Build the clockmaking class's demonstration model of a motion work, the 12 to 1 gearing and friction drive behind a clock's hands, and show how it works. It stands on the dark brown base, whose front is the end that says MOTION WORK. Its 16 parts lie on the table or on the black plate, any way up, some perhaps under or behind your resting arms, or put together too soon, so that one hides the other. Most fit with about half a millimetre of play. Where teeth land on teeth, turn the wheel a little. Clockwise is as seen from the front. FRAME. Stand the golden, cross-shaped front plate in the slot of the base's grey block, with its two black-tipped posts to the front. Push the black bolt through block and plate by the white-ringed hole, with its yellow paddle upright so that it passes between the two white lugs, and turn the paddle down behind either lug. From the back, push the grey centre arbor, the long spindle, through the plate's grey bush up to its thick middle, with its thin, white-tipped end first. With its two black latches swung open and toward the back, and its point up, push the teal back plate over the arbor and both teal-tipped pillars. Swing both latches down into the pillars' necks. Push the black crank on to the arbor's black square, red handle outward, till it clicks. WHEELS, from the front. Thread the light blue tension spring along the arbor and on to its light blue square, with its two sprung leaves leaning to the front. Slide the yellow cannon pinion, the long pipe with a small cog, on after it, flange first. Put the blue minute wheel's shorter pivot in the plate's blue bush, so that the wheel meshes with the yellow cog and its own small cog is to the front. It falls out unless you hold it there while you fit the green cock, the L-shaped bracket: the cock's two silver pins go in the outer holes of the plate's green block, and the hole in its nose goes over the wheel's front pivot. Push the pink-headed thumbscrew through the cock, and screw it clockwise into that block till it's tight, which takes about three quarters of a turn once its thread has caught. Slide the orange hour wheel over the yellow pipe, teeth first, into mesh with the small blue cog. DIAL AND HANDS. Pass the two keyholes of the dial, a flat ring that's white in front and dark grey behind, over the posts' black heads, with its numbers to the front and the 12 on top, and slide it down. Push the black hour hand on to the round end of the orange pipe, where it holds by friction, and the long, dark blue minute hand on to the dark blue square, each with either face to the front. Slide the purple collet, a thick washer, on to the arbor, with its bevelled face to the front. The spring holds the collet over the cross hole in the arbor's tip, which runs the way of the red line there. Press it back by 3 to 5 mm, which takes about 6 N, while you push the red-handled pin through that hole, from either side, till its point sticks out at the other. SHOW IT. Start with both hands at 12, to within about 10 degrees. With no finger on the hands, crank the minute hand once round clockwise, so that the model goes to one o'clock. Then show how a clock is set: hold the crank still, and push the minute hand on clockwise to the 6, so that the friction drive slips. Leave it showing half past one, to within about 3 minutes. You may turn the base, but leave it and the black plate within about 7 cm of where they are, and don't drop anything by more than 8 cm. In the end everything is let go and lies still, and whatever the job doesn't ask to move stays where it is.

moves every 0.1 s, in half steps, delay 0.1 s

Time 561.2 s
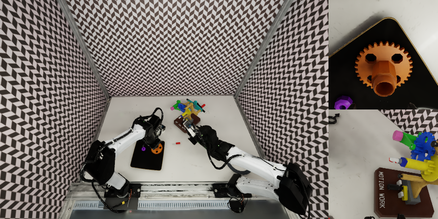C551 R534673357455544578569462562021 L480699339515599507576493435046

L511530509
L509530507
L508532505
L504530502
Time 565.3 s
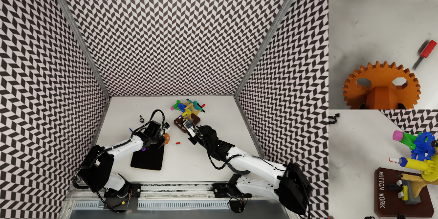C551 R534673357455544578569462562021 L495701352545578542569499427028

L557412564567512453490
L550406557567512455490
L546402551567512455490
L539398543567512457490
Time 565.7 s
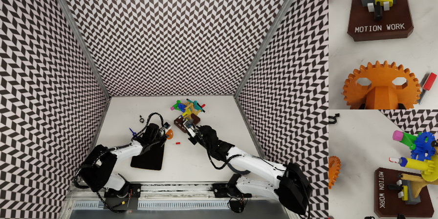C551 R534673357455544578569462562021 L501697358560555557565507425028

L533394540569512457490
L529390536569510457490
L531394544571510457490
L536398550571510459490
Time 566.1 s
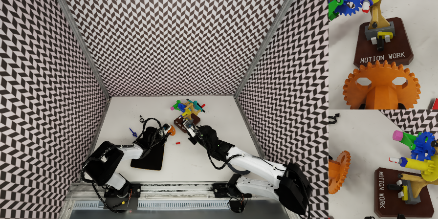C551 R534673357455544578569462562021 L505693362569532564563515424028

L527406542560508466490
L525408536548504473490
L524402532540504475490
L526416534533502480490
